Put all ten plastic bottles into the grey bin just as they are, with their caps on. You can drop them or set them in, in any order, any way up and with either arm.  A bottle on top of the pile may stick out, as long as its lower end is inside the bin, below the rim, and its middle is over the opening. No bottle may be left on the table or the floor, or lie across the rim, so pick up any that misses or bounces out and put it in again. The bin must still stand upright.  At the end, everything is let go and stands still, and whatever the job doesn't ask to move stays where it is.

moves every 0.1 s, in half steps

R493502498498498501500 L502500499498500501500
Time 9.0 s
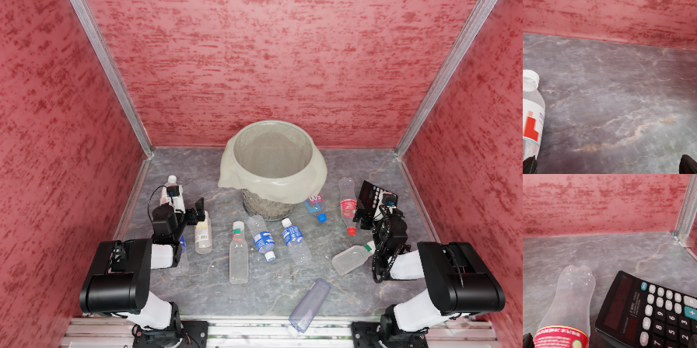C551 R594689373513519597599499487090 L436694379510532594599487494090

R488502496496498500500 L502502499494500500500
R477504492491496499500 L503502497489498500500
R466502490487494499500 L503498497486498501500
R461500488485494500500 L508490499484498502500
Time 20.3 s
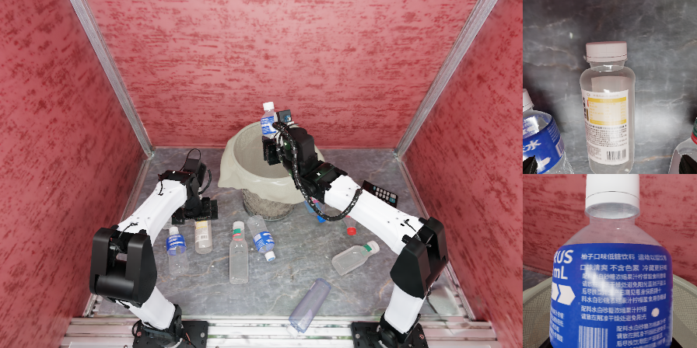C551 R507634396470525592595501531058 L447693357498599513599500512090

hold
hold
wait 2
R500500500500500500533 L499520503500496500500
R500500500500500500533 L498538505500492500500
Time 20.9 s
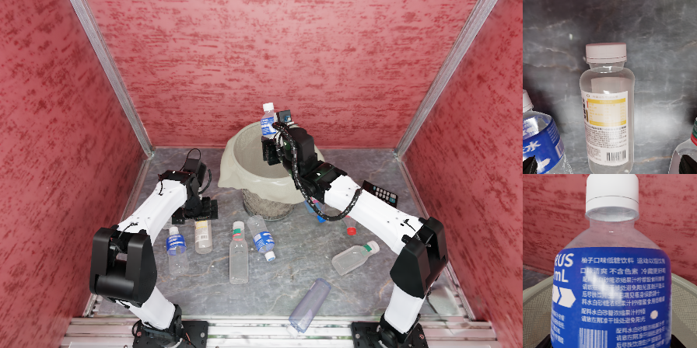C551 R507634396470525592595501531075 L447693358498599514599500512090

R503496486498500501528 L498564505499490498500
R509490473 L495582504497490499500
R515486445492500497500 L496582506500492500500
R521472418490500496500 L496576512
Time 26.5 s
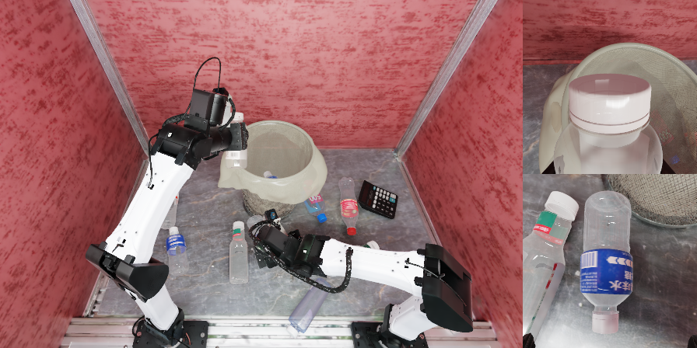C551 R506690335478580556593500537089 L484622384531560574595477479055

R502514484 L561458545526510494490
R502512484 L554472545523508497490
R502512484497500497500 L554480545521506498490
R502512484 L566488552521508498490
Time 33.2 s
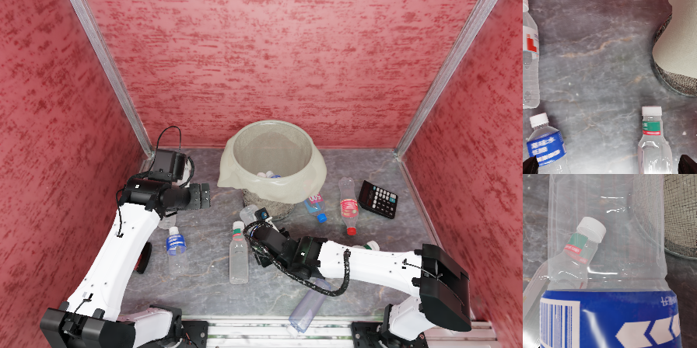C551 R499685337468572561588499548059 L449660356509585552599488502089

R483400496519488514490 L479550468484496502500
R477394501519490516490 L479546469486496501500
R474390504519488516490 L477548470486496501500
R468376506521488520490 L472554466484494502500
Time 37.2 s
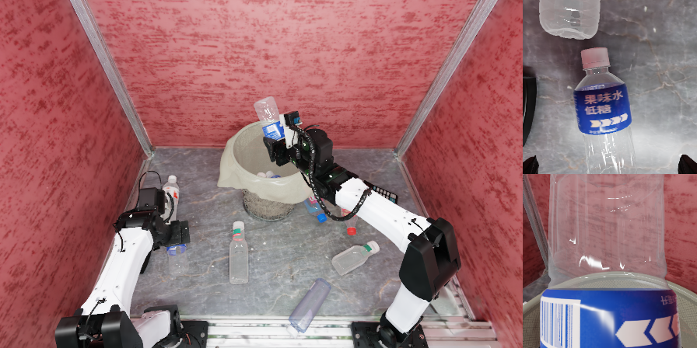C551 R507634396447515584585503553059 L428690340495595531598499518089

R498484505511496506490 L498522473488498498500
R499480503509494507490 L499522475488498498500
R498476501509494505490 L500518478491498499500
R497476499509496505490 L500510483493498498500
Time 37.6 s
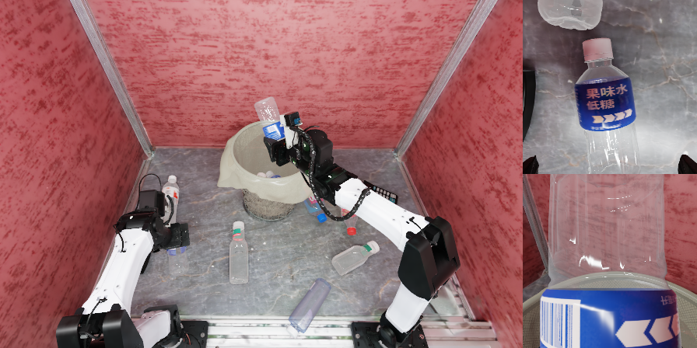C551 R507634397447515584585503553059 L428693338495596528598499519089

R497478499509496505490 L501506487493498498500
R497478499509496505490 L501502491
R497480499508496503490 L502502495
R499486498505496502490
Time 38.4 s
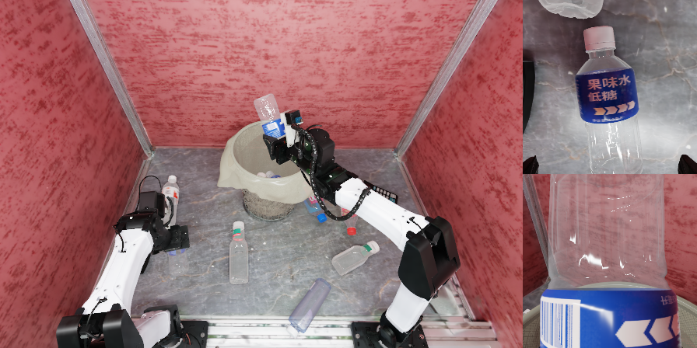C551 R507632397445510583583503555059 L428693336495597526598499519089

hold
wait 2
R502498499500502500533 L499516509503488501500
R502498499500502500533 L497534514503478501500
R505496491500500500528 L495558521503474501500
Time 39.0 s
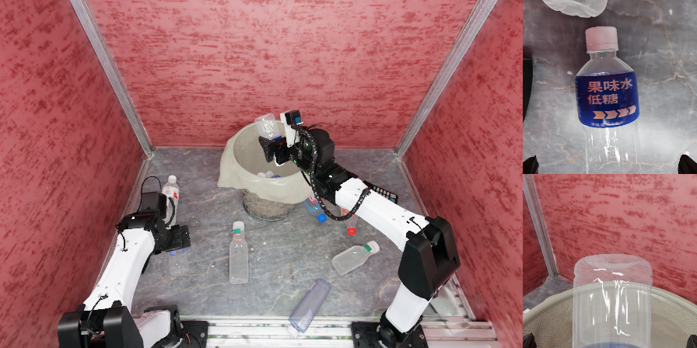C551 R507632397445510583583503555089 L428696337495597525597499525089

R509492484 L493572526503476501500
R520486469499494492500 L489572532505482502500
R529470454500490489500 L488566535510490503500
R537460442500486483500 L489554537512494504500
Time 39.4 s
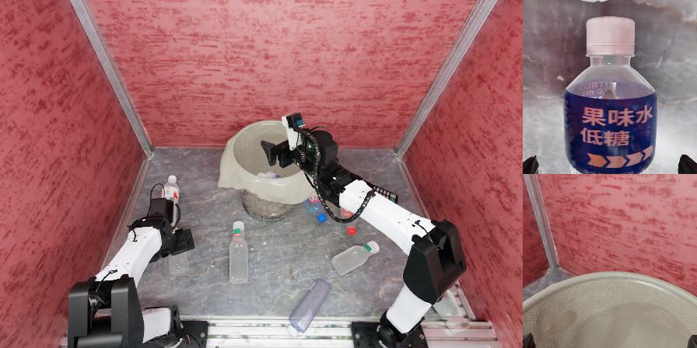C551 R509632394443513581582500557089 L428708338493597521595499533089

R540466437497482477500 L488546535512498504500
R538486433493478472500 L489534532510498504500
R538506433491476467500 L491528525509500505500
R539520431488474464500 L490520519508500503460
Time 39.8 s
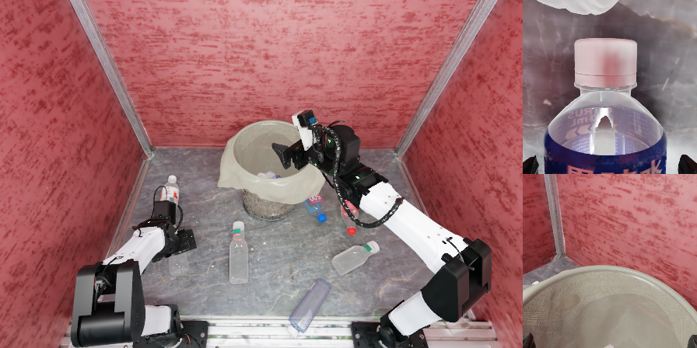C551 R516626385438519576576491564089 L427714342493597524594499533080

R539526429487472462500 L492516512506500504460
R540532426487472462500 L493510509503500503460
R539534424488472464500 L494508507503500503460
R539536424488472464500 L494494500503500503460
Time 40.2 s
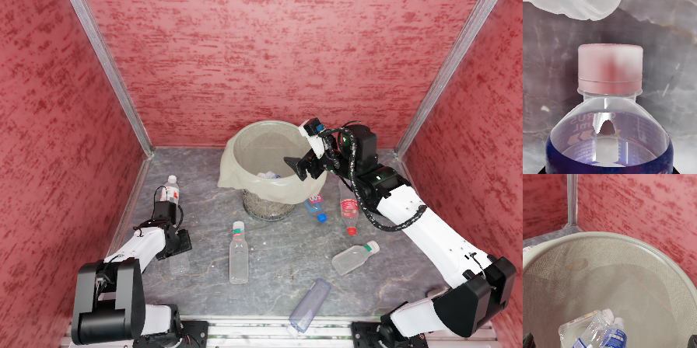C551 R523629377435533568566481573089 L427715342493597525594499533059

R541540424488472464500 L495480493503500503460
R542548426488472464500 L497452488
R540552428488472464500 L502426484505500502490
R536552434487474468500 L511410500510502503490
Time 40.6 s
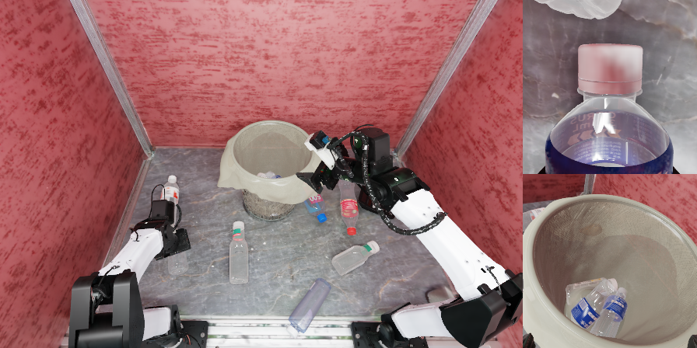C551 R529634369434546560554473580089 L427708341492596527594498533059

R532554440488476470500 L519406514512502504490
R528554446488478475500 L524420516512502502490
R528552450489480477500 L526424518512502502490
R528548452489480477500 L528422521513500501490
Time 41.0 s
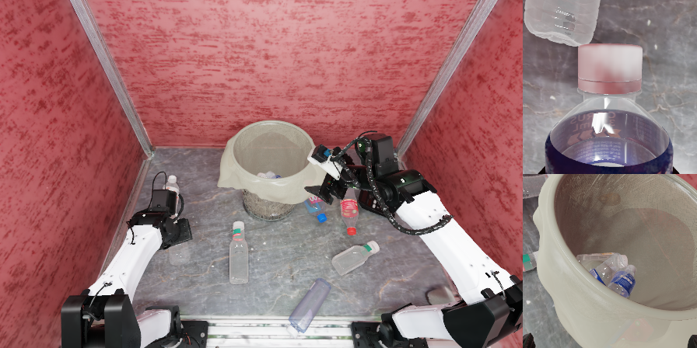C551 R534641364436556552543470585089 L432696345493594533595496531059

R527546453489480478500 L531416529516500502490
R520534458490484485500 L520434524514500503490
R520536458490484485500 L520436522516498502490
R520536458490484485500 L521432522516498502490
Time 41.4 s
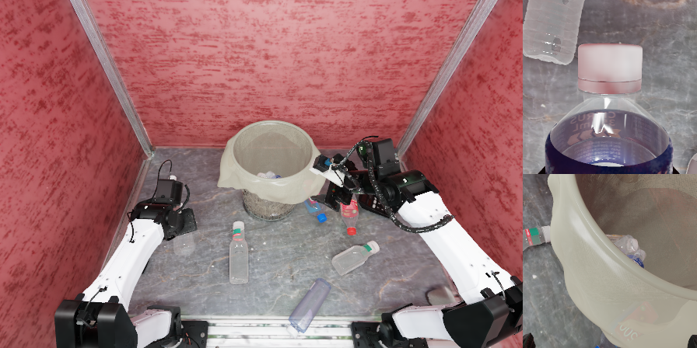C551 R537647361438563547534468588089 L437686349494592539596494529059

R524540456489482483500 L531416531520500503490
R521534460490486485500 L524426529520500501490
R521536460490484485500 L523430530518498502490
R522540459488484485500 L524432527516498502490
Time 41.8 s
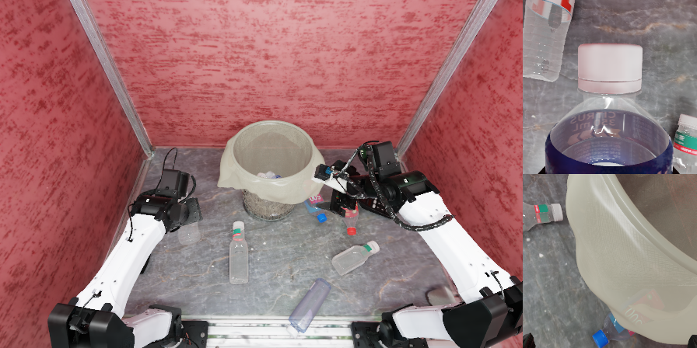C551 R540652358441569542526467591089 L442675353495588547596491527059

R526544457487484484500 L533420534519500503490
R521536460489486487500 L525434531516500502490
R520536458488484485500 L523438530516498502490
R522538459488484485500 L523436530517498504490
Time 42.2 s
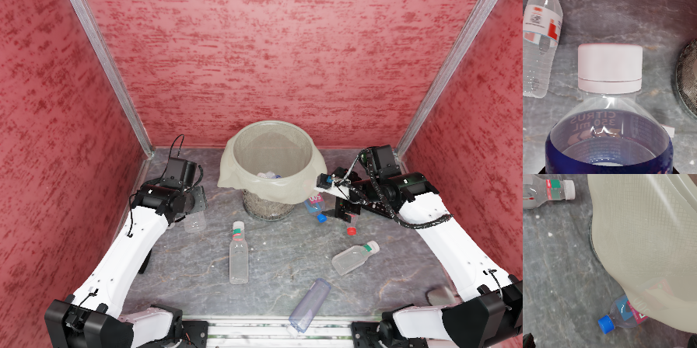C551 R544657355444574537518467593089 L448665358496584554596489524058

R526542457487482484500 L532424537519500503490
R523538461486486486500 L525434531519500503490
R522538459486486486500 L521434532519498503490
R525542460485484484500 L523434532519498503490
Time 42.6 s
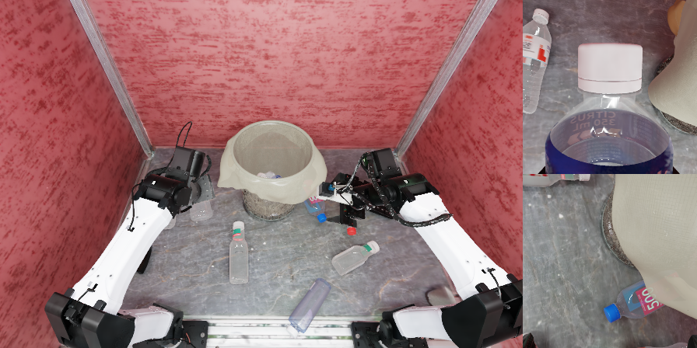C551 R547662352446578532509468594089 L453655362497580561597487521058

R531548458484484481500 L531420539520498503490
R526542462485486484500 L524432534518498502490
R528544461483486483500 L523434532518498502490
R529548460483486483500 L526434533519498503490
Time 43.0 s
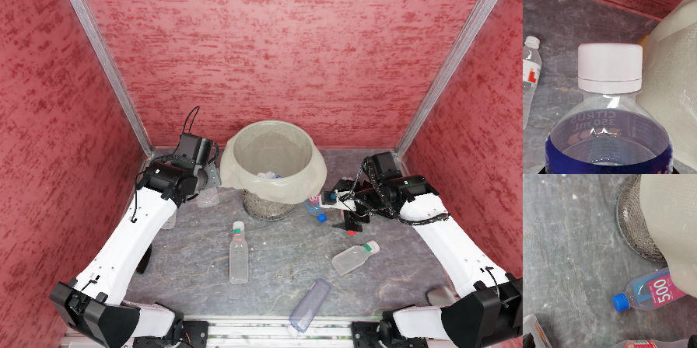C551 R550666350450582528501468595089 L459645367498574567597485519058

R532552457481484479500 L534424538520500503490
R527548459481488484500 L526434533520500503490
R527546459480486482500 L526436533520498503490
R531546460480486482500 L529434536520498503490
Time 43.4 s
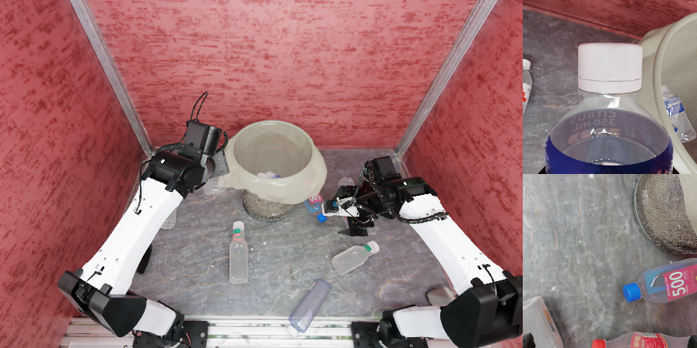C551 R554671347455586523492471595089 L465636372499569573597484516058

R535550458479484480500 L541424544524500501490
R531544458481488484500 L531438535520498501490
R531542458480486482500 L533444534520498501490
R532542455480486482500 L541444540522498502490
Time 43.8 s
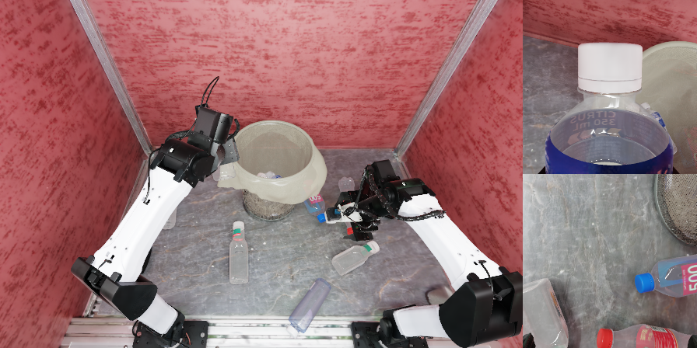C551 R558676346460590519484473595089 L472627377501562578597482513058

R537546453477484481500 L553438546524498501490
R532542455478488483500 L541448540522498500490
R532540455478486483500 L543458543522496502490
R534540454478486483500 L549466547522496502490
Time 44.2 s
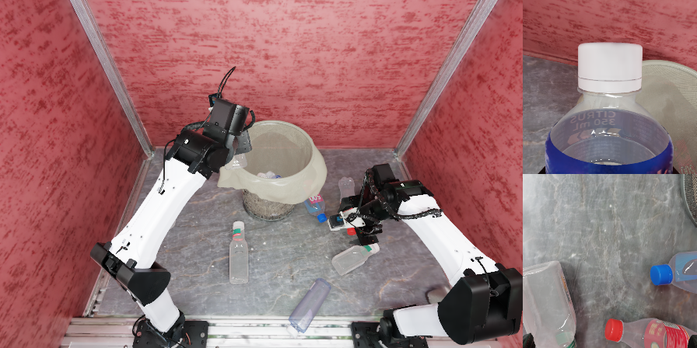C551 R562681343466593514476477594089 L480622383501557582598482511058

R538544450477484481500 L568466557526496500490
R531538453476488484500 L557470551523496499490
R531536453478486483500 L553484548522494500490
R533536453478486483500 L551490548522492502490
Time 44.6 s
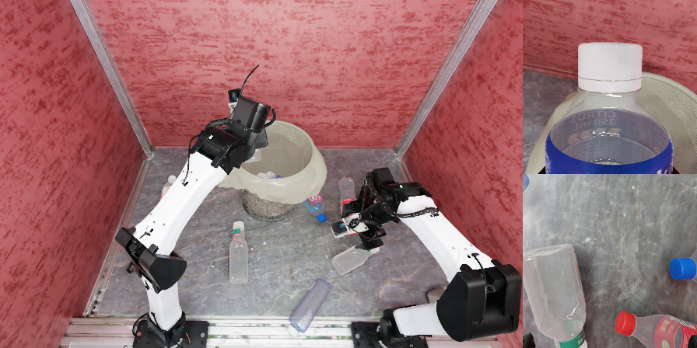C551 R566685341472596510469481593089 L490623389500552585598484509058

R538540449476484482500 L562496553522492502490
R533534453476488484500 L555498547520494501490
R529530454477488485500 L547502542520494501490
R527528455477488485500 L535498534519494499490
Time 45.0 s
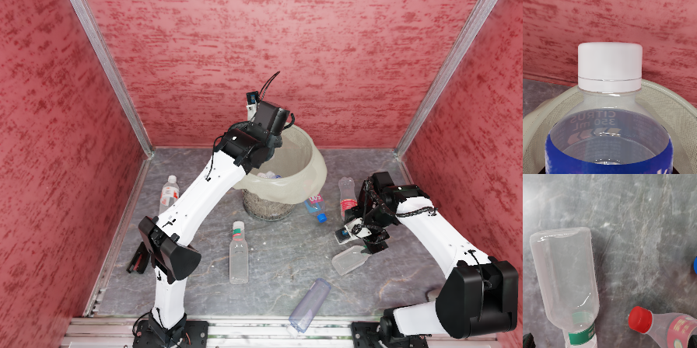C551 R570690339478597506462486592089 L498627395499548587598485510058

R525526454478490487500 L532496532519494499490
R524524456478492487500 L533506530515494500490
R520520458479492489500 L531514529512496504490
R515514462480494493500 L521508522510496503490
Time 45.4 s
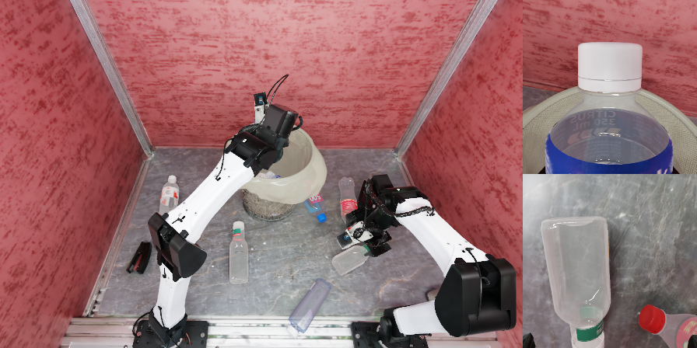C551 R573692338483598503458490590089 L503629398497545589598485510058

R512514461480496493500 L516500518512496502490
R512514461480498493500 L513498516512496502490
R512514461480498493500 L516502518510498503490
R512514461481496495500 L519508516508498503490
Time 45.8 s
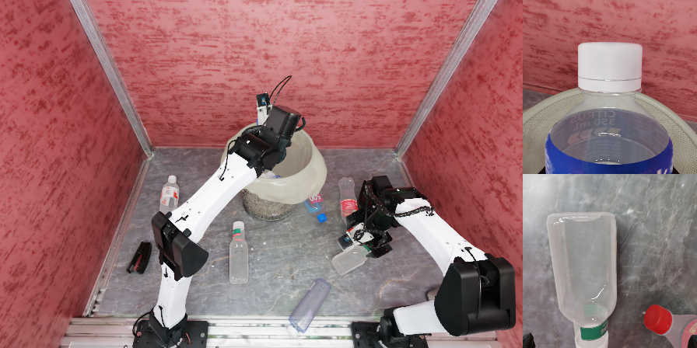C551 R574693337485599502457491590089 L504630399497543590598485511058

R513514463481496495500 L520512518508498503490
R511514463481496495500 L519510516508498503490
R508510467483498494500 L513504512507498502490
R506508467483498496500 L509500512507498502490
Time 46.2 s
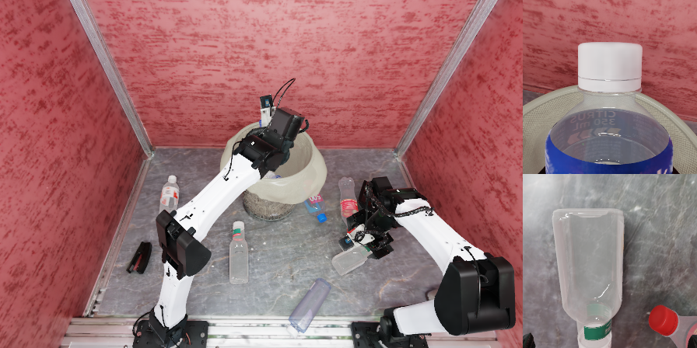C551 R575694337486599501455493589089 L506631400497542590598485511058

R506506465481500497500 L506500510507498502490
R504506466482500498500 L506500510507498502490
R504506466482500498500 L506500509505498502490
R504506466484500498500 L506498509505498502490
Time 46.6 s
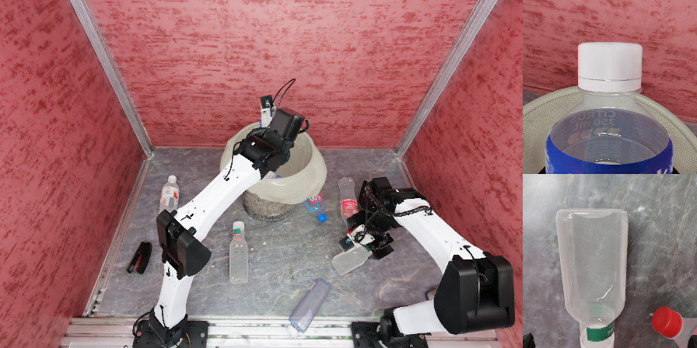C551 R575694336487599499455495589089 L506631400496542591598485511058

R503504471486500497500 L505498507
R502502478488500498500 L504498505
R501500487494500500500 L501496502
R500498496 L498496501
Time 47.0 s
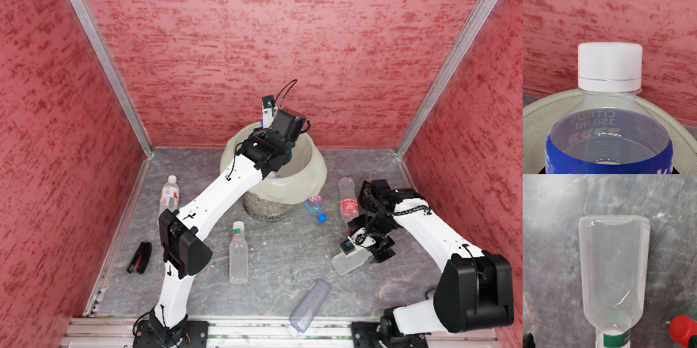C551 R575695332488599493455500589089 L507631401495540592598485511058

L500498500
hold
R500498504
R500498504
R500498504
R497498503
R497498503
R497498503
R497498503
R497498503
R497498503
R497498503
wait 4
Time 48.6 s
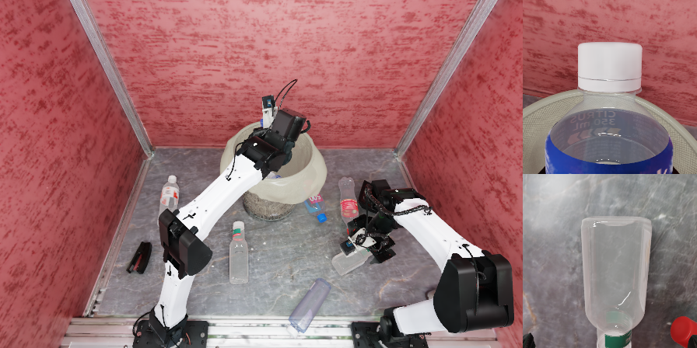C551 R575695332487599493455500589089 L507631401495540591598486512058

hold
R496514501502502499500 L500498500500502500532
R492530501501504497500 L500498500502502499532
R488552498 L499492487500502500527
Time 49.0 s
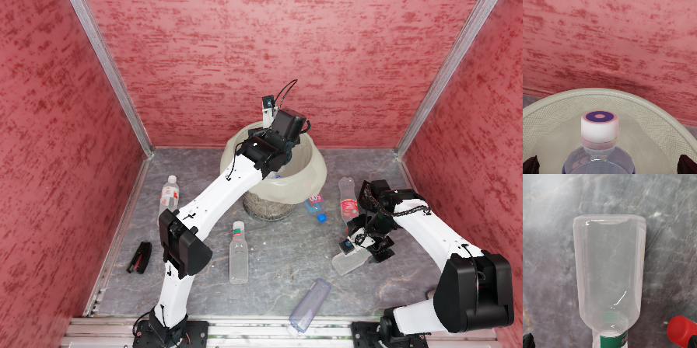C551 R575697333487599495456499590089 L507631401495540591598486512088

R487568494499506498500 L498486473
R490574496 L489484446491504499500
R491572499 L478482418487506499500
R494552502 L471476427488504498500
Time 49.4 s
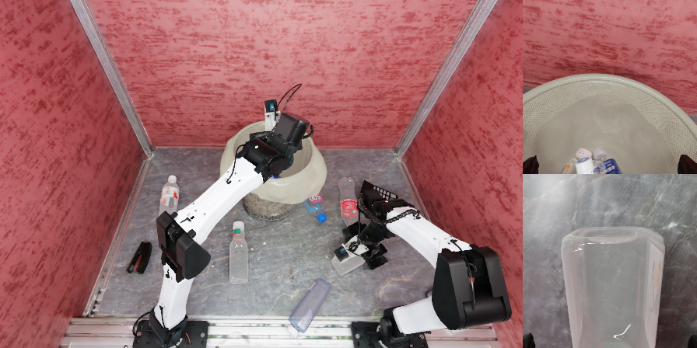C551 R574706332487599494457500590089 L507632395497544590599488509089

R494542502 L464476420488504496500
R494536500 L463486418485504495500
R494538496 L464504415480506497500
R496536491 L464508409477508496500
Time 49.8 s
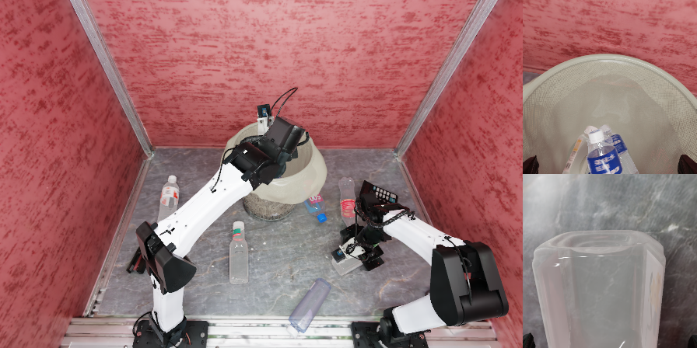C551 R573710333487599496457498590089 L504630384500550587599487508089

R496530491 L462512405477508496500
R496526491 L461516406477508496500
R496524491495500498460 L461522406477508496500
R497524488493500498460 L460528408475506497500
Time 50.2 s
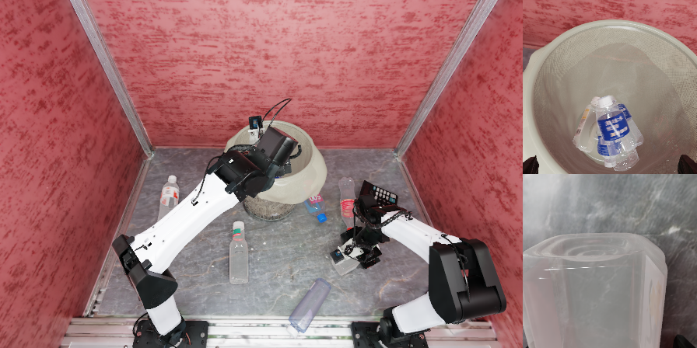C551 R572712333487599497457497590064 L499632370504558581599487505089

R499522486493500498460 L463532418478506498500
R499520486495500498460 L465542421476506499500
R499520486495500498460 L463554422474504500500
R499520487495500498460 L468548435476504499500
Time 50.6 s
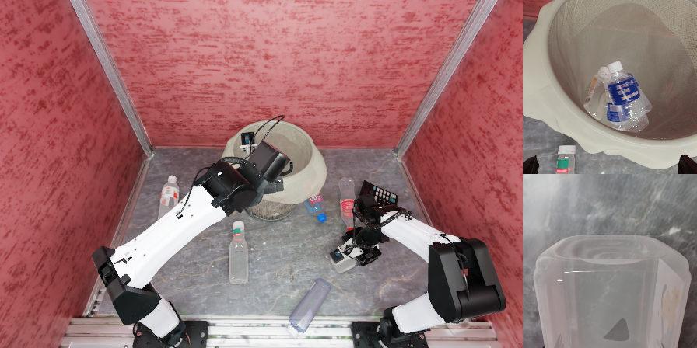C551 R572713333487599497458497590054 L495638360506567574599488503089

R501504487495500498460 L469556439476502499500
R501488487495500498490 L471562443475502501500
R501486487493500498490 L474556450479502502500
R501460491496502500490 L473560455477502501500
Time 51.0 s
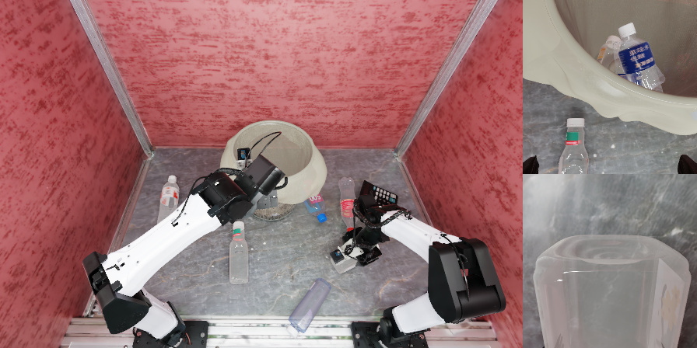C551 R572712333487599496458499591054 L492647353506575566600490503089

R499436498 L473566455477500501500
R499442496 L477550464483500500500
R489438500500504506490 L479548468483500500500
R480438499500506511490 L478548472484498498500
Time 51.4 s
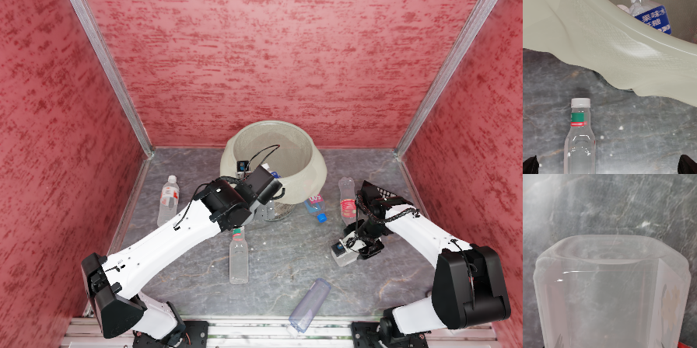C551 R571702335486599499458495591054 L490657348504581558600493502089

R479442502500508511490 L478546472485498500500
R470434510504510516490 L480546476487498499500
R463432510505510517490 L481544479486498497500
R461434511505510517490 L479542480488496496500
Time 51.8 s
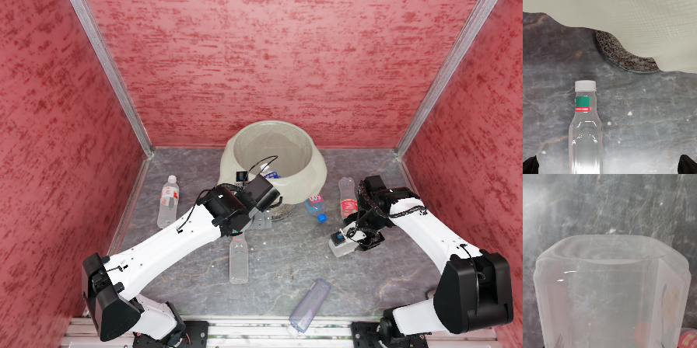C551 R567693339479598504462488592054 L488665345503586551600496502089

R456428515505510519490 L480538482488496496500
R456426513506510521490 L482536481490496497500
R453424517506512521490 L482536481490496497500
R453422517507512523490 L482536481490496497500
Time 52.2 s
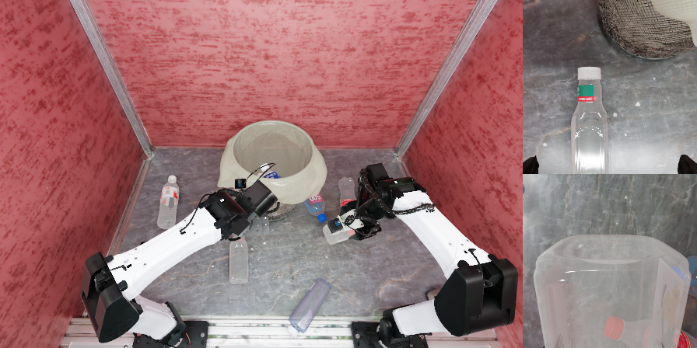C551 R561681344470595511467479592054 L486672343502589546600497503089

R451420517507512523490 L481534484490496497500
R451418517507512523490 L481534486490496497500
R461442511505510517490 L484522487492498497500
R461444511505510517490 L486520486492498497500
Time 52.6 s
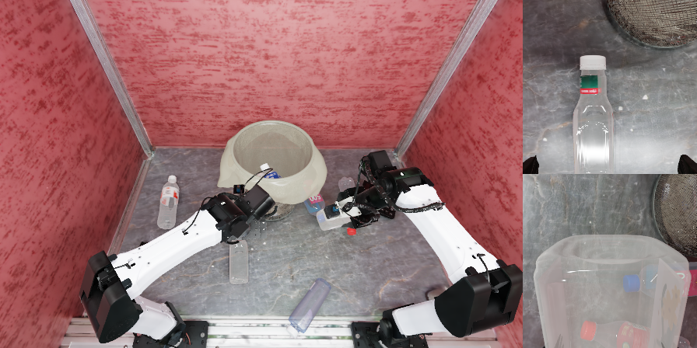C551 R555670348462591518474471592054 L485677341501591542600498503089

R461440515504510520490 L486522486493498498500
R454424525509510522490 L483528485493498498500
R459436522507508519490 L483524485493498498500
R458444523504508520490 L484522487493498498500
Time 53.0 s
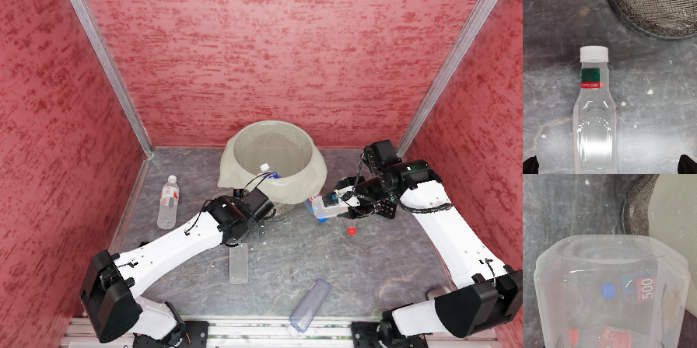C551 R550659351455586525480463591054 L484681340500592538600498503089

R456446526502508521490 L485520489495498498500
R450434532506510521490 L484524487493498498500
R457444528505508519490 L484520487494498500500
R455442528506508521490 L484518487494498500500
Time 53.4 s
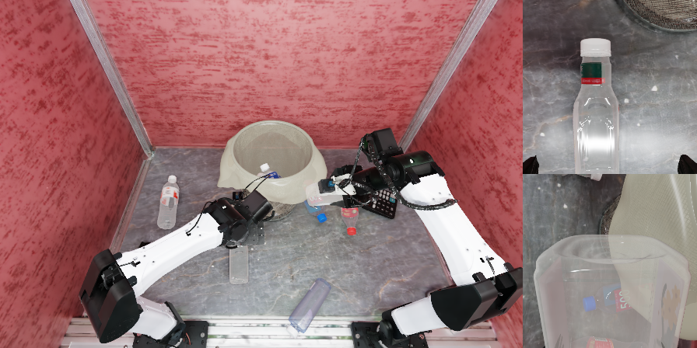C551 R545649354449580530487458590054 L483684339500593536600498504089

R456440535506508521490 L484520487494498500500
R448430542510508524490 L483524485492498501500
R456442535508506520490 L484520487494498500500
R454442535509506522490 L484520487494498500500
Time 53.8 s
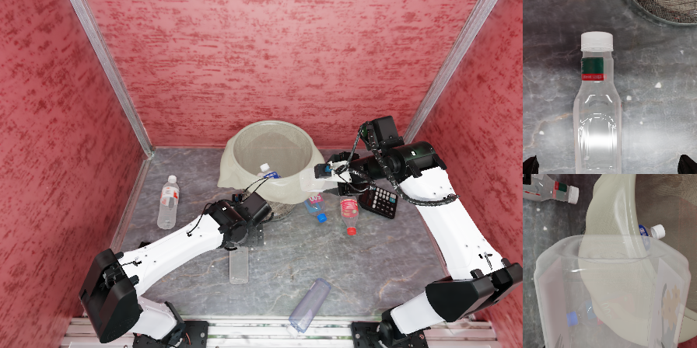C551 R539640359443574535493454588054 L483686338500594534600498504089

R452438541510506524490 L484522487494500500500
R444426548513506527490 L484524487492498501500
R450438541511504523490 L485518489494500500500
R449438544512504525490 L487518488494500500500
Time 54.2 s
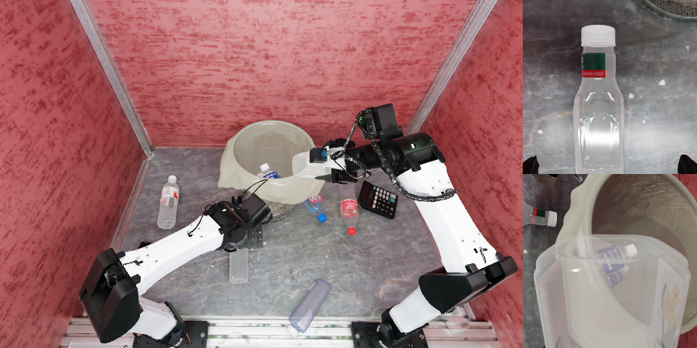C551 R534631363437567539500449586054 L482688337500595532600498504089

R444438548510504526490 L484520487494500502500
R437430557514504529490 L484522487493500503500
R444440550512504525490 L485518489494500502500
R443450553508504527490 L485516489494500502500
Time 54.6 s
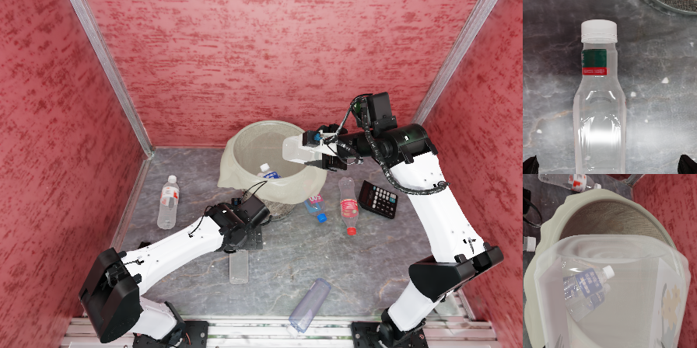C551 R527623369431559543507446584054 L482690337500595531600498504089

R438454561507504529490 L484518487493500503500
R427452572508504531490 L484520487493500503500
R438462561507502528490 L484518487493500503500
R441476562504502526490 L484518487493500503500
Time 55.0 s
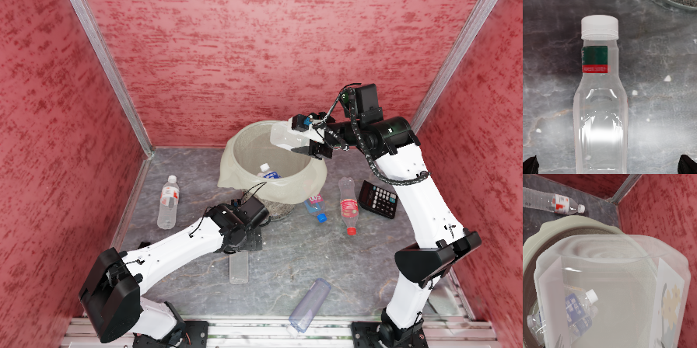C551 R519620378426551544514447584054 L482691336500595530600498504089

R440488567501502525490 L485518489493500503500
R434496578502502527490 L485520489493500503500
R442498566501502523490 L485518489493500505500
R450506558499502520490 L485518489493500505500
